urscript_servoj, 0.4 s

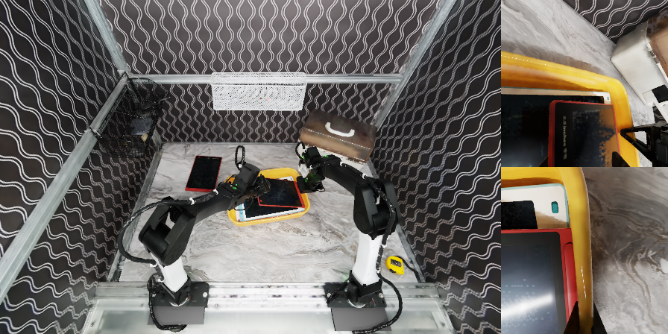R joints 16 116 87 -51 -5 8, 402 -175 57, 15 13 -98, 16 -98 -11, 8. L joints -37 101 64 -5 3 -55, 380 11 121, 56 -48 -67, 8 -78 62, 56. Camera -119 58 882, 62 0 -78, 1 -100 0
servoj([0.2722, 2.0187, 1.5176, -0.8866, -0.0829, 0.1361]) # right
rq_move(233) # right
servoj([-0.6528, 1.7589, 1.1176, -0.0891, 0.0544, -0.9656]) # left
rq_move(102) # left

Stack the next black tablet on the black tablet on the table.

servoj([0.2840, 2.0302, 1.4971, -0.8259, -0.1615, 0.1724]) # right
rq_move(255) # right
servoj([-0.6405, 1.7663, 1.1183, -0.1148, 0.0026, -0.9573]) # left
rq_move(104) # left
